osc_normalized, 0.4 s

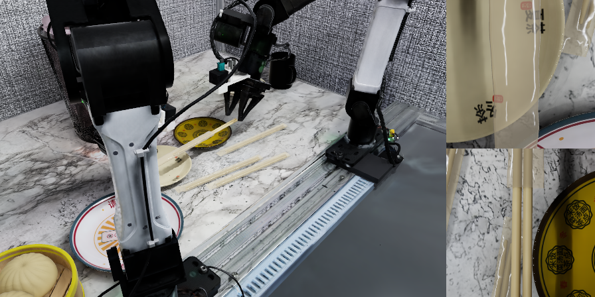R 229 -110 91, 1 44 -90, 100 0 1, 34. L 231 166 74, -1 -25 -97, -100 1 1, 14. Camera -282 464 516, 57 -60 -57, -72 -69 0

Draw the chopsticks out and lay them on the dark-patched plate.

[-0.022, -0.012, -0.027, -0.015, 0.021, -0.002, 0.28, 0.000, 0.000, 0.000, 0.000, 0.000, 0.000, 0.83]
